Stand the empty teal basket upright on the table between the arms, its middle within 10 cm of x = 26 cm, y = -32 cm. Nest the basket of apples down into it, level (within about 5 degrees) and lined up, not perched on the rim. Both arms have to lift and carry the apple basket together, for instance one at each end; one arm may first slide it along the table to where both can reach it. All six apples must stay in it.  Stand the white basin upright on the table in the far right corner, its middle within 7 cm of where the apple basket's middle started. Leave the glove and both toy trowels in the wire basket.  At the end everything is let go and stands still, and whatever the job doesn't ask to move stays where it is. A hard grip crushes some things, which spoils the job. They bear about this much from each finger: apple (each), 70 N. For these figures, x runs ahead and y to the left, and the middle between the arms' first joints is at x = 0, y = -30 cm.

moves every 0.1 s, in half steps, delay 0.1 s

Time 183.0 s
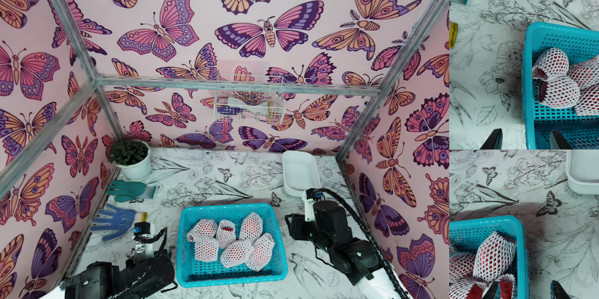C546 R559666332478570568597525506042 L459666304515575565597475506041

hold
hold
hold
hold
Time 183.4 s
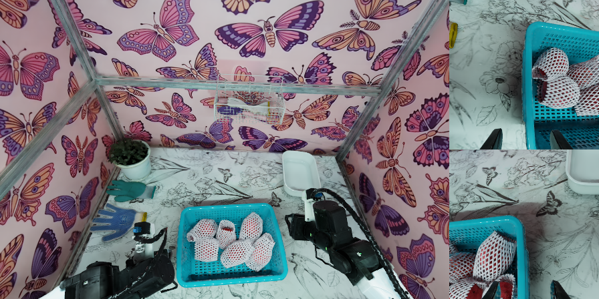C546 R559666332478570568597525506042 L459666304515575565597475506041

done
